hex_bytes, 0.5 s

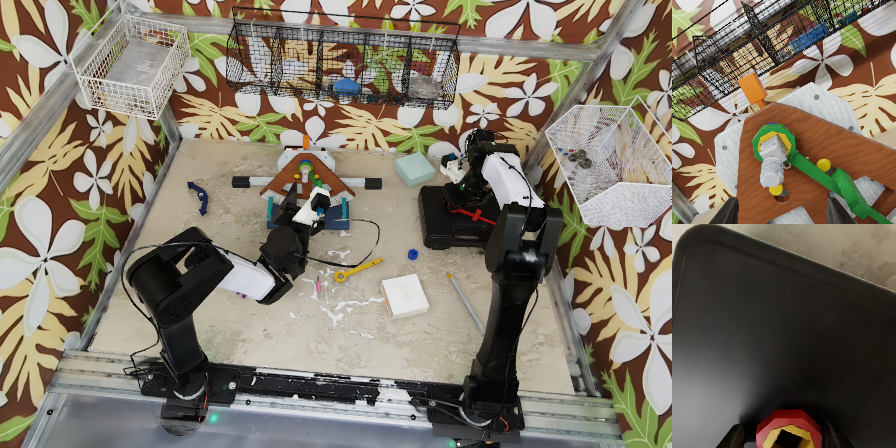R 345 802 625, -7 98 19, 95 0 32, 45. L -56 665 552, 10 -14 99, 86 51 -1, 50. Camera 876, 2 82 57, 100 -3 0

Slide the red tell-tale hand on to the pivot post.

8008008007F77FD7FF8358027FE7FE7FC8017EF770
